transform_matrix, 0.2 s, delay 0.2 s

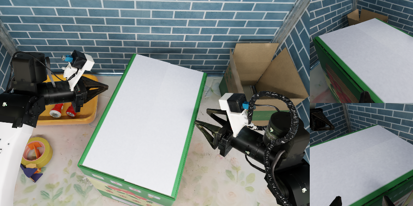R 265 -149 445, 66 70 -28, 71 -70 -9, 47. L 373 118 425, 36 -88 -32, -89 -42 15, 0. Camera -5 5 963, 52 -5 -85, -2 -100 4
right matrix: 0.263 0.706 0.658 0.265 0.138 -0.703 0.698 -0.149 0.955 -0.092 -0.282 0.445; gripper: 0.047
left matrix: 0.271 -0.894 0.358 0.373 -0.231 -0.421 -0.877 0.118 0.934 0.155 -0.321 0.425; gripper: 0.000

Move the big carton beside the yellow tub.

right matrix: -0.079 0.886 0.457 0.246 0.046 -0.455 0.889 -0.196 0.996 0.091 -0.005 0.363; gripper: 0.085
left matrix: 0.212 -0.916 0.341 0.383 0.003 -0.348 -0.938 0.154 0.977 0.200 -0.071 0.341
